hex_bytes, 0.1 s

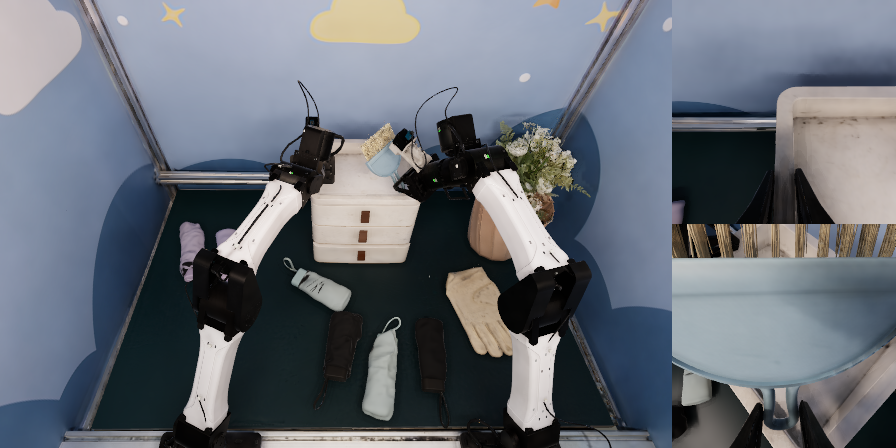R 163 599 621, -52 70 49, 66 -3 75, 27. L -44 613 704, 0 53 85, 100 0 0, 15. Camera 885, 1 77 64, 100 -1 0

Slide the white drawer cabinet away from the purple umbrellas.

7EF8038267FA7D8808BE0800800800800800800FFA
